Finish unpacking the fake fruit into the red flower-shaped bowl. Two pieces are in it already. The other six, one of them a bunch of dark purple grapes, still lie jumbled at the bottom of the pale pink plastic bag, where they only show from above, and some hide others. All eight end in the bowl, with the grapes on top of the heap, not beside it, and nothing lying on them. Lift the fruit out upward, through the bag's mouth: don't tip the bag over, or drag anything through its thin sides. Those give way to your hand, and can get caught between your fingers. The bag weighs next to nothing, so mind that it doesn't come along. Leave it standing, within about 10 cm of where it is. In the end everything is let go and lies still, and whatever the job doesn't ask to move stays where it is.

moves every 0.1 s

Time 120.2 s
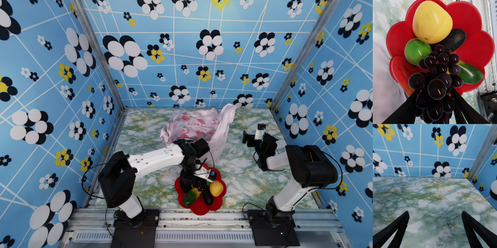C549 R599682393502524597600498499092 L510686323519598493465500406067

L499502492497503499525
L498502492497503500500
L498502492497503500500
L498501493498502500500
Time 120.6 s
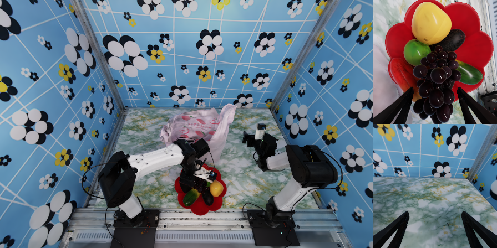C549 R599682393502524597600498499092 L511687322519598492464499407080

L498501494
L499500496
L499499498
L500498499
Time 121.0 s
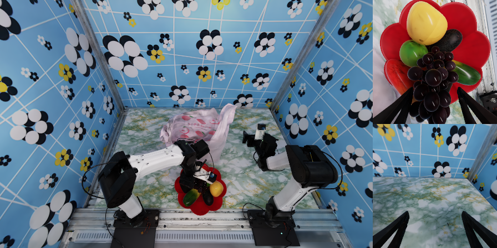C549 R599682393502524597600498499092 L510687321519598491463498407080

L499498500
L499498500
L500498500
L500498500
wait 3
